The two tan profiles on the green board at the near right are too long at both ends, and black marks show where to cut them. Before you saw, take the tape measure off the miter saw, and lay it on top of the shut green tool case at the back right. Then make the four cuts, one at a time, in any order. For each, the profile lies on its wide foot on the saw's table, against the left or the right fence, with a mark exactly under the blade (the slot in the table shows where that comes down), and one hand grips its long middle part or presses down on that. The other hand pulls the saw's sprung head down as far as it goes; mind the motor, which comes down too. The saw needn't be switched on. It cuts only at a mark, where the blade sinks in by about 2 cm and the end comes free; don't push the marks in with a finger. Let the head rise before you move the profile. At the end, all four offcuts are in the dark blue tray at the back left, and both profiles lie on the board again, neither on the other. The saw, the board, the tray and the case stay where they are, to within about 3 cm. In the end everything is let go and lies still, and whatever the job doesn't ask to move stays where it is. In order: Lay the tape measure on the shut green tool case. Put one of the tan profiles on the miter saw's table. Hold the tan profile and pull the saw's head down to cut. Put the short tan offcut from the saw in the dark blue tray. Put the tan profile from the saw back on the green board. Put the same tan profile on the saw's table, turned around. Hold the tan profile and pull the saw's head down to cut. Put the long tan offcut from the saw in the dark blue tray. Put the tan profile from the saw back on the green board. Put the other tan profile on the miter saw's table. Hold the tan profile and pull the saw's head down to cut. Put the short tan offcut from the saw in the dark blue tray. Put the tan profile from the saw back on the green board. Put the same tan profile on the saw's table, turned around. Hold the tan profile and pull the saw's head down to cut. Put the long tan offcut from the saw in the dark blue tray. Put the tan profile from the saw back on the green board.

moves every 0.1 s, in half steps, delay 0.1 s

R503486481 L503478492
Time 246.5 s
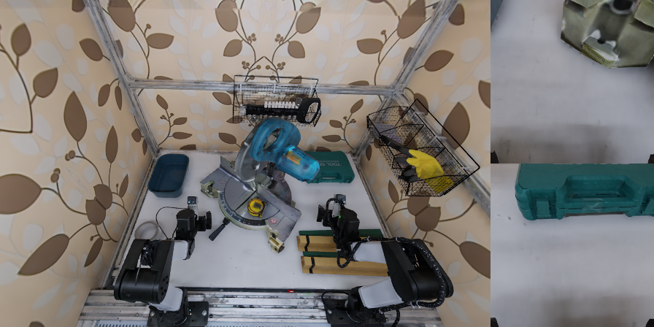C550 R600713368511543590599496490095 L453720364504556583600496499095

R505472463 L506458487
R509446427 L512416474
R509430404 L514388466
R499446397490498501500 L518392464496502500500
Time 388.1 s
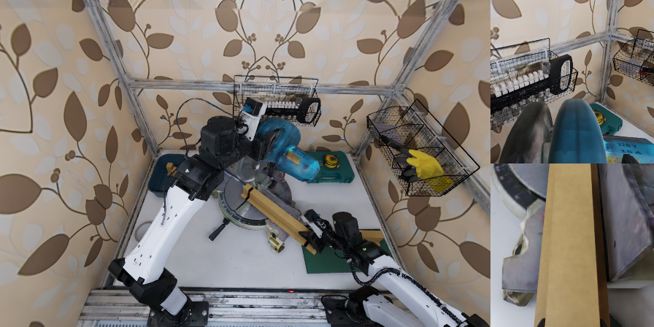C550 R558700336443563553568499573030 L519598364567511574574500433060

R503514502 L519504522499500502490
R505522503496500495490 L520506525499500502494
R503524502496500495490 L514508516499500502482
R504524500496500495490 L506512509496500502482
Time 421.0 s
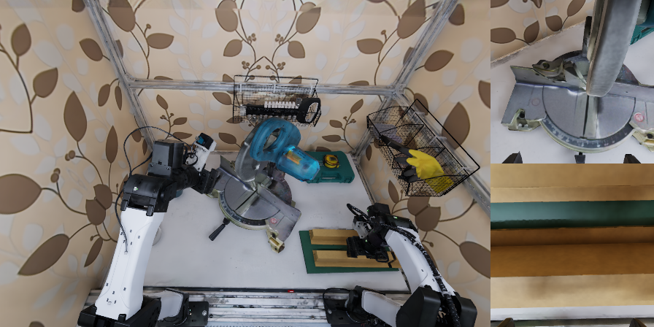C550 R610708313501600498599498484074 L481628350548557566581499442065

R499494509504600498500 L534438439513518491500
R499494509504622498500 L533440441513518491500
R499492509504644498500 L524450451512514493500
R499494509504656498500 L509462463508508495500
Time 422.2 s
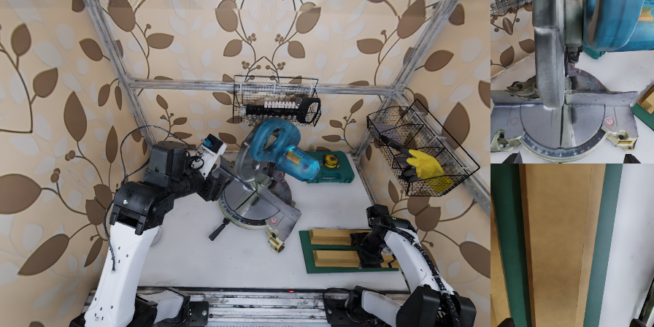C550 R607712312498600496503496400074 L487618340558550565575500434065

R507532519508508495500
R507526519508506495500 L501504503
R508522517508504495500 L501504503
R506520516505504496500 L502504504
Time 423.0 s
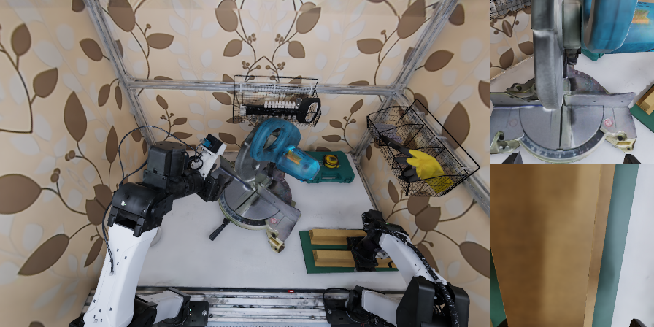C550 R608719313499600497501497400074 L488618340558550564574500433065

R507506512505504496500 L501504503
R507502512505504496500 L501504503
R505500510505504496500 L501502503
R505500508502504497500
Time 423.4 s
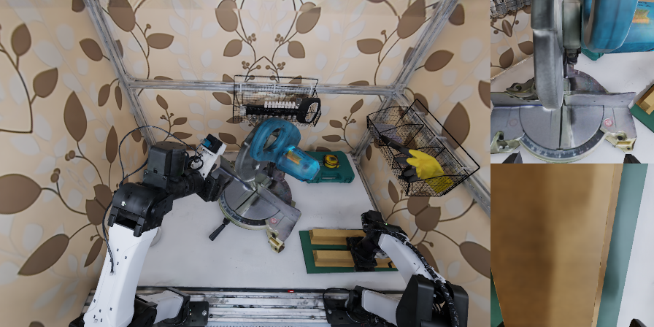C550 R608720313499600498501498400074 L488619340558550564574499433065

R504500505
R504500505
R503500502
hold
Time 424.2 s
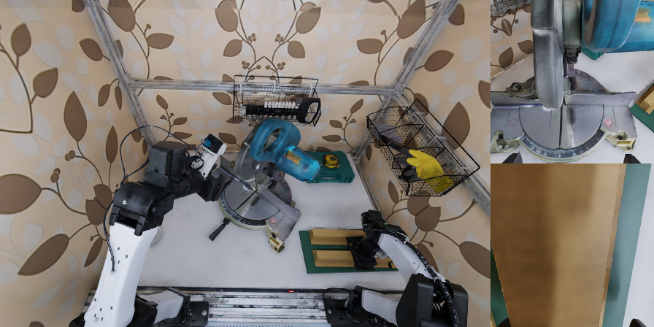C550 R608721314500600499499499400074 L488619341558550564574499433065

hold
hold
R500498500500500500460
R500498500500500500460
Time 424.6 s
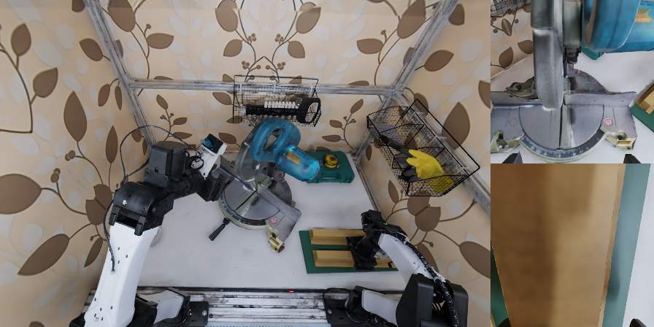C550 R608721314500600499499499400056 L488619341558550564574499433065

R500498500500500500460
R500498500500500500475
R498498499500500500482
R498498499500500500482
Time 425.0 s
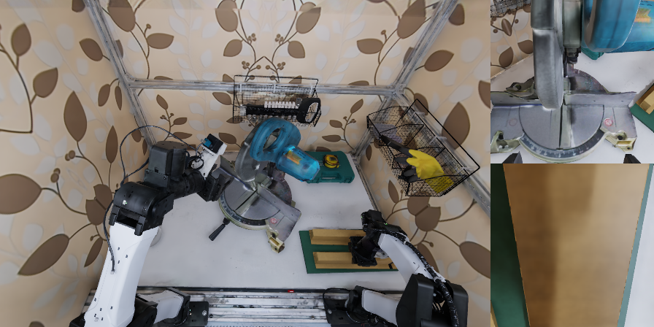C550 R608721314500600499499499400030 L488619341558550564574499433065

R499498497500500500481
R499480497
R501462498
R500424500
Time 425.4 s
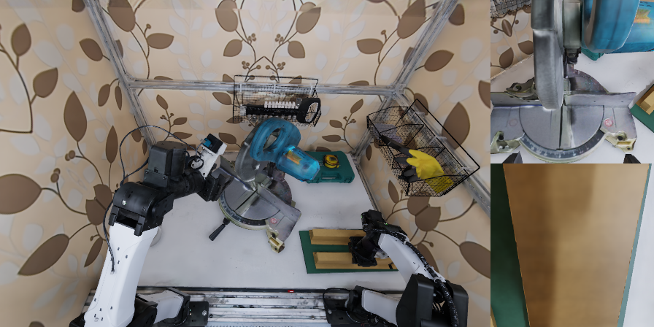C550 R608720313500600497499497400030 L488619341558550564574499433065

R502394508
R506392532
R509408546
R509442560
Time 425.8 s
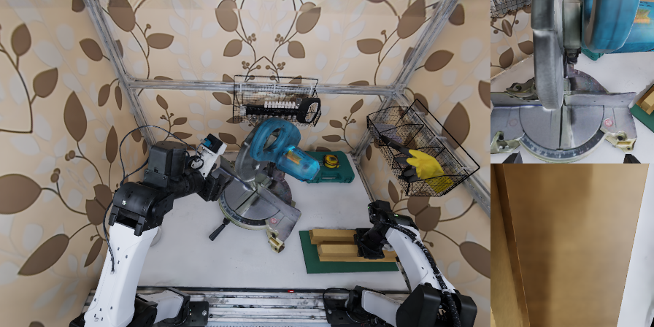C550 R610704319501600501498501400030 L488619341558550564574499433065

R510466570494496501490
R508478565
R505484541500470500490
R501488520503444499490
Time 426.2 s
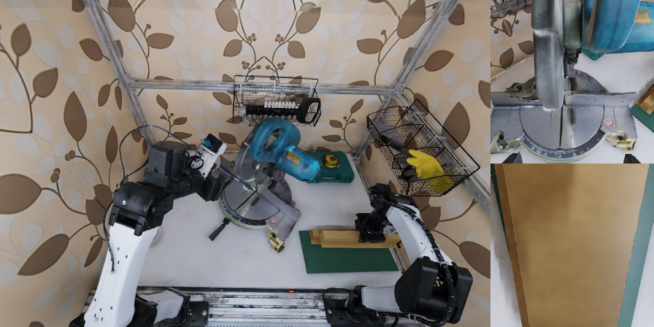C550 R612700328500600498499498400030 L488619341558550564574499433065

R498490506502404501490
R498492506502374501490
R499492509504352500490
R498492511504342500490
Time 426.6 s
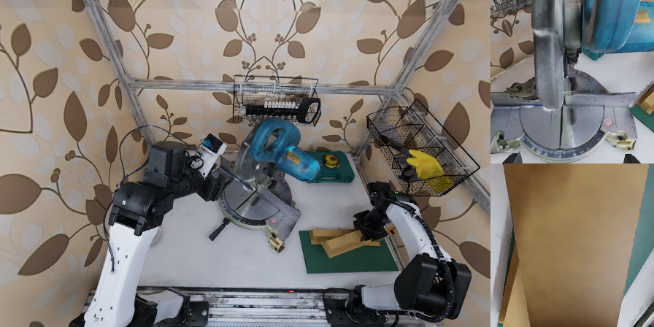C550 R612700328500600497546497411030 L488619341558550564574499433065

R500492512504336500490
R500492512506334502490
R500492512506332502490
R499492513506332502490
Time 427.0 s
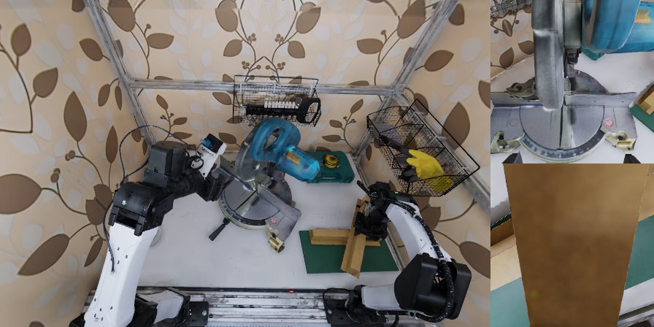C550 R613700328501600497594499467030 L488619341558550564574499433065

R497492512506332502490
R497492512505332503490
R497492512505332503490
R494492513505332503490
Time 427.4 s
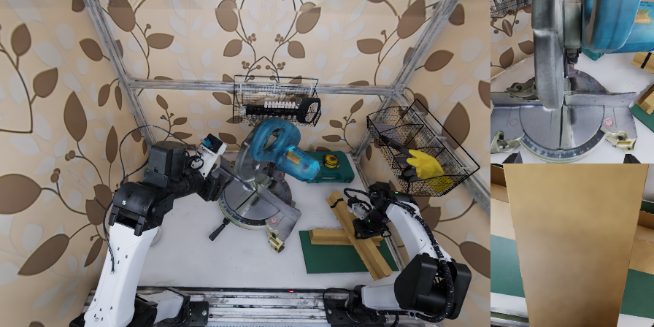C550 R614700329502600497591499542030 L488619341558550564574499433065

R494492513506332506490
R494492513506332506490
R493492515506348506490
R493492515506368506490
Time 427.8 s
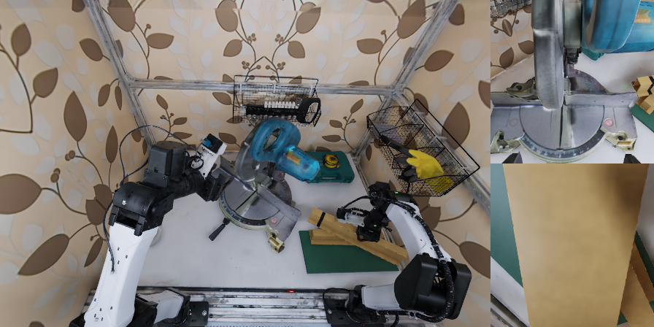C550 R614700329502600497536502593030 L488619341558550564574499433065

R471492505507412504490
R449492498507452504490
R422492488507482504490
R411494476506500506490
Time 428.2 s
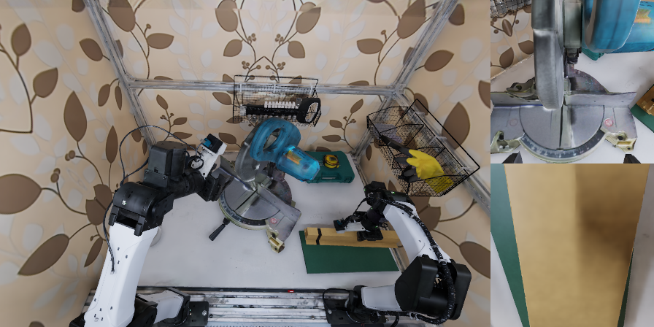C550 R608699329503600499502501600030 L488619341558550564574499433065

R408496469504514505490
R431498475501516506490
R430498472500522507490
R427498470500524507490
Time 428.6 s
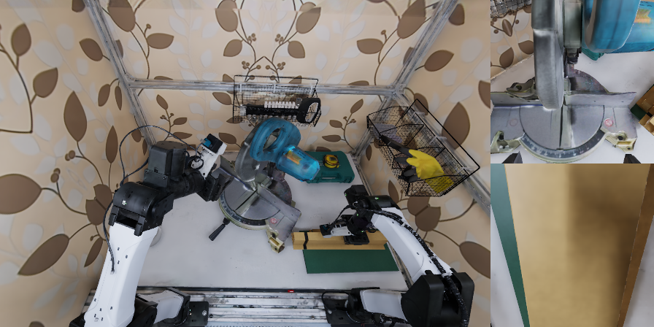C550 R597699326503600500504499600030 L488619341558550564574499433065

R411498464501524506490
R430498469500520507490
R433498471500524507490
R430500469498528506490
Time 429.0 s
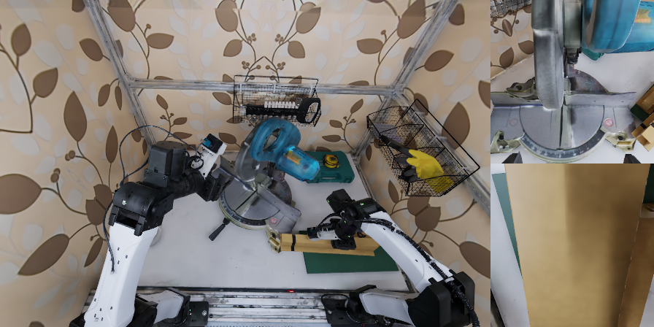C550 R585699322503600501511499599030 L488619341558550564574499433065

R413498465500526507490
R430498472500522507490
R430500483498528506490
R422500493498532506490
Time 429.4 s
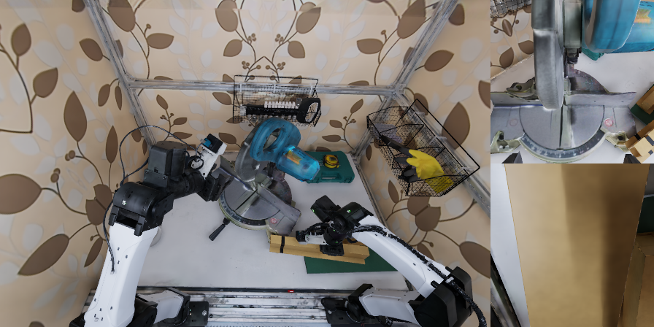C550 R575699318503600502516498599030 L488619341558550564574499433065

R402498497498532506490
R420494503502526508490
R423492524504532512490
R421494537504536512490
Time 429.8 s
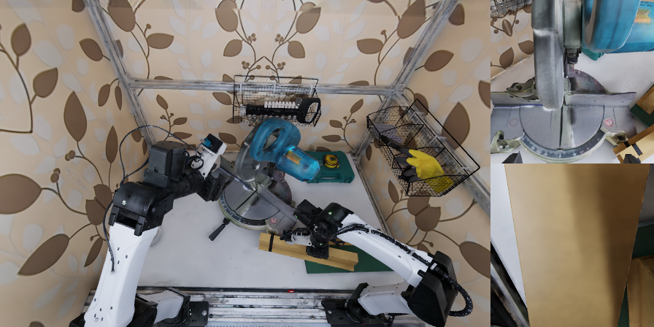C550 R565700317506600500527499596030 L488619341558550564574499433065

R405494551504538512490
R420496539504528512490
R426494545504530512490
R430494553502532511490
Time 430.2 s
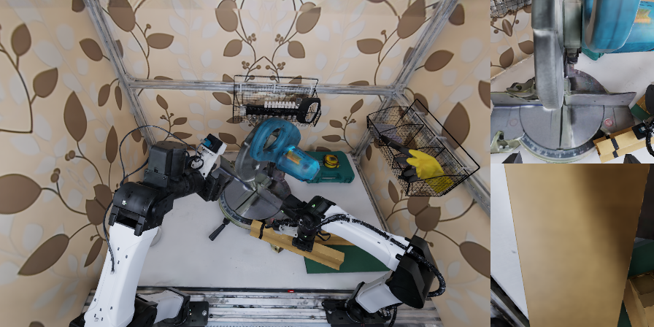C550 R555701323506600500543497590030 L488619341558550564574499433065

R424494563502532511490
R436496552501526510490
R445496541501524510490
R451494535501522510490
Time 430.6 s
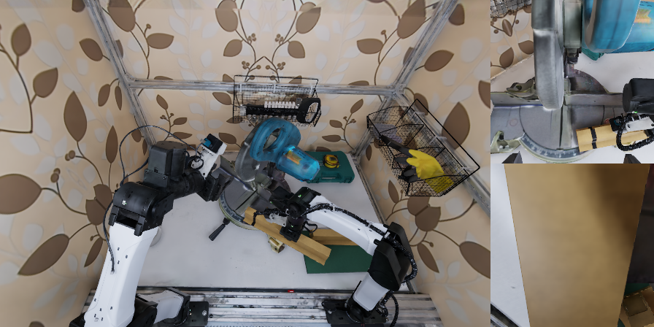C550 R547701331505600501554496584030 L488619341558550564574499433065

R455494533501520510490
R460494529499516509490
R466494523499514509490
R469494518499512509490
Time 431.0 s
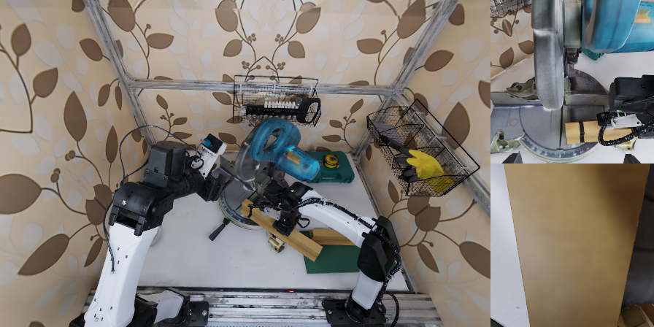C550 R542701337504600502561496579030 L488619341558550564574499433065

R471494515499510509490
R472494513497508508490
R471494515497508508490
R471494515497508508490
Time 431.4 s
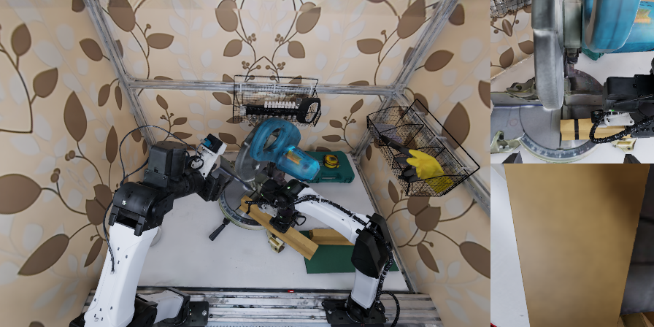C550 R540701339505600502564496576030 L488619341558550564574499433065

R475494510499506509490
R480494506499504509490
R483494501499502509490
R485494502499502509490
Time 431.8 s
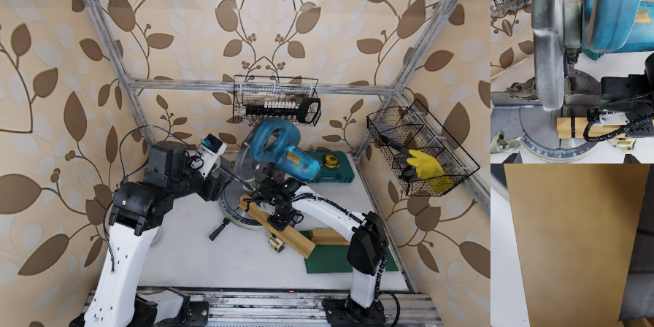C550 R538702340505600501566496575030 L488619341558550564574499433065

R485494502499502509490
R485494502499502509490
R485494502500500507490
R486494503500500507490
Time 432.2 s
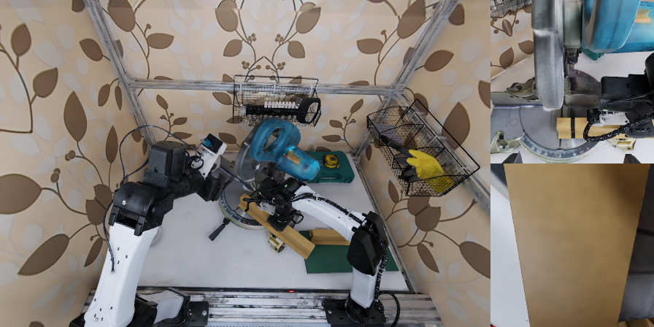C550 R538701340503600501567497574030 L488619341558550564574499433065

R491496503
R495500504
R496500502
R498500503
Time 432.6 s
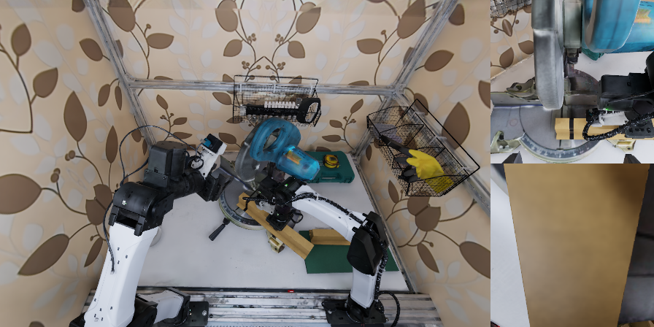C550 R536701340501600500567499574030 L488619341558550564574499433065

hold
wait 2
R502504501
R502508501
R502516501
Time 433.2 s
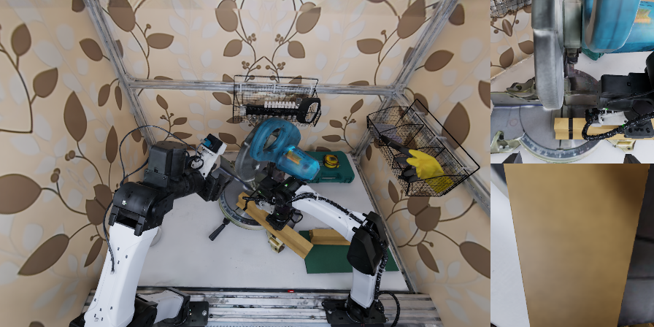C550 R536701341500600501567499574030 L488619341558550564574499433065

R503524499
R505530496
R509532494
R508526495
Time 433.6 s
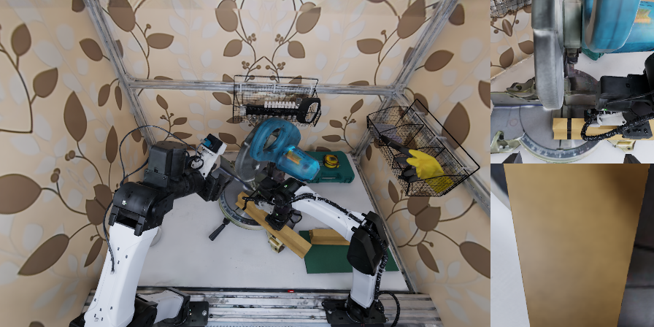C550 R535703341499600502567499574030 L488619341558550564574499433065

R508522495
R506516494498500496533
R509516494498500496533
R510514492496500495525
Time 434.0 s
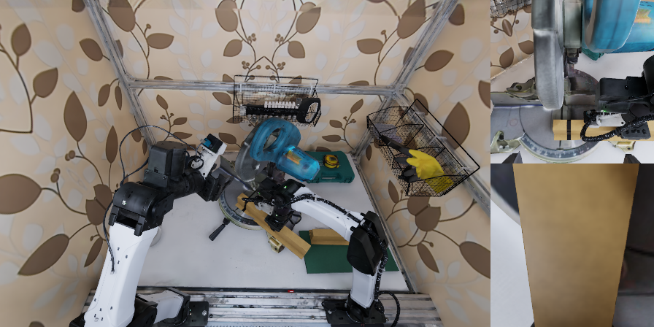C550 R535704341499600502567499574049 L488619341558550564574499433065

R510514492496500495500
R511514490496500495500
R510512492496500495500
R515496488503500502500
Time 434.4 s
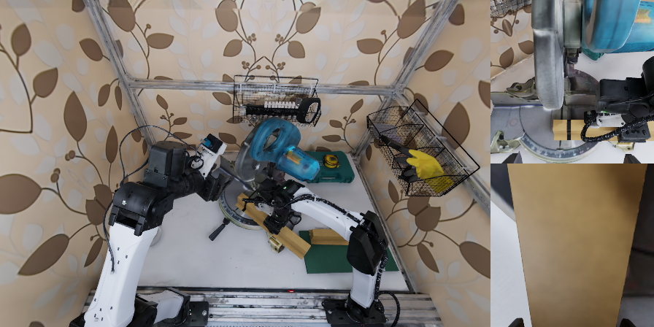C550 R536705341500600501567499574062 L488619341558550564574499433065

R519480486511500509500
R536470471522500521500
R540452467532500535500
R543454466541500543500
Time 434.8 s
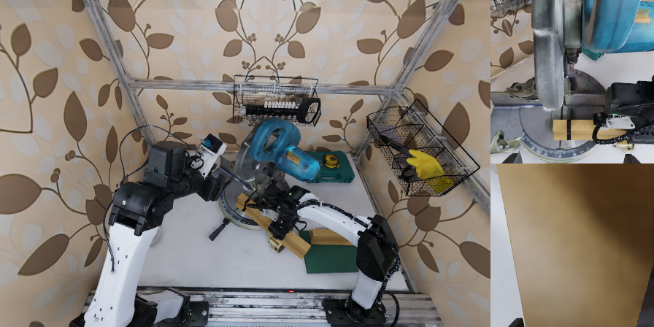C550 R543705334496600505568499574062 L488619341558550564574499433065

R532462476544498547500
R520478484544498547500
R511482490544496547500
R505482496544496547500
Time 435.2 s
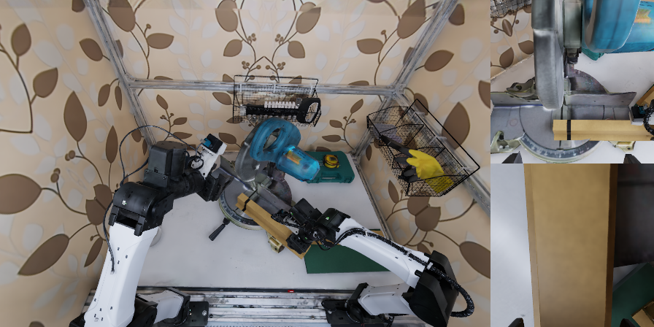C550 R552703326480596521569499573062 L488619341558550564574499433065

R500480500544496547500
R489476510536496537500
R488474511533496533500
R488474511532496532500
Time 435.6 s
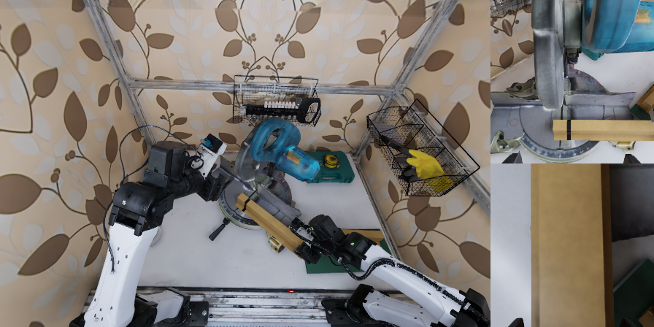C550 R555704323464586535569499572062 L488619341558550564574499433065

R497480505532496532500
R492476509526496526500
R489474510524494522500
R487474509524494522500
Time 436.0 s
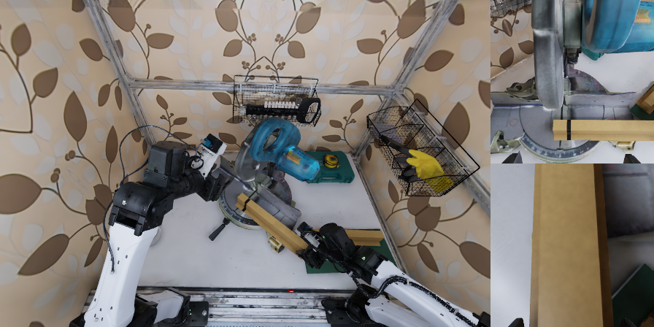C550 R557705322454577544569500572062 L488619341558550564574499433065

R494480501525496523500
R497476501526496526500
R494474506522496521500
R491474511518496516500
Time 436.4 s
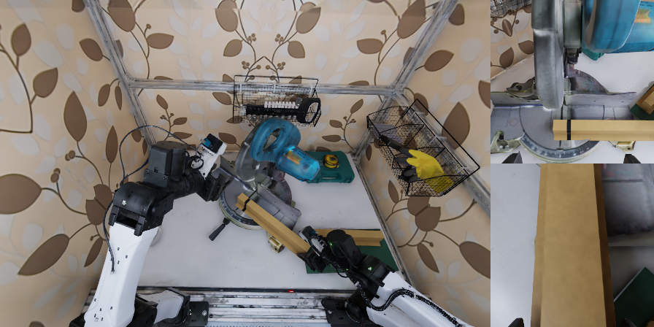C550 R558705321448568551570500572062 L488619341558550564574499433065

R485474512514494511500
R486478510512496508500
R489476510512496508500
R489478510510496506500
